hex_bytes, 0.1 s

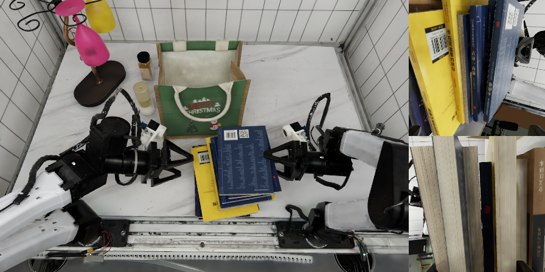R 167 619 280, -99 11 12, 11 99 -4, 57. L -52 592 250, 91 40 9, 40 -91 6, 84. Camera 752, 0 87 49, 100 0 0

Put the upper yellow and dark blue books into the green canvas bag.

7FE8048077D08097EB212800800800800800800165
